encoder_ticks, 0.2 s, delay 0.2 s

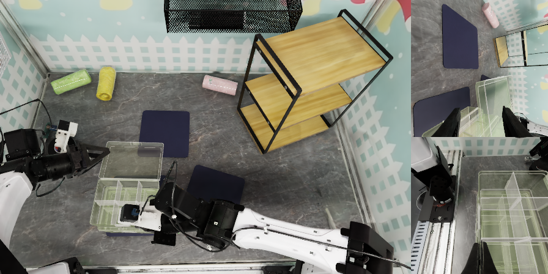R joints 68 90 62 -12 -16 -13, 123 123 174, 2 79 -62, 100 -2 0, 1. L joints 17 81 50 -34 60 -10, 314 251 161, 46 -76 -46, -5 -54 84, 50. Camera -5 -3 863, 47 -5 -88, -2 -100 4
2817,3068,2751,1914,1863,1899,1,2236,2966,2615,1665,2733,1938,50

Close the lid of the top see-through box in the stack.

2817,3068,2751,1914,1863,1900,0,2235,2968,2603,1669,2752,1944,50
